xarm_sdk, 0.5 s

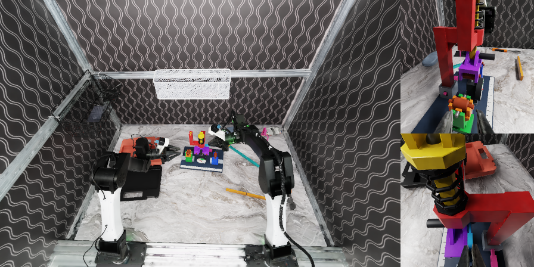R 465 -67 162, 8 87 -48, 100 -10 -1, 5. L 446 109 119, 18 -98 -6, -98 -18 1, 28. Camera -82 -44 870, 66 4 -75, 3 -100 -3
right.set_servo_cartesian([465.4, -67.0, 162.0, -178.3, -61.4, 83.1])
right.set_gripper_position(42)
left.set_servo_cartesian([446.1, 108.8, 118.8, 174.2, -86.7, -73.7])
left.set_gripper_position(253)

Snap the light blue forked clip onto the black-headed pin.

right.set_servo_cartesian([465.3, -61.7, 160.3, -178.4, -61.4, 83.4])
right.set_gripper_position(0)
left.set_servo_cartesian([445.9, 108.8, 118.6, 171.0, -86.7, -70.4])
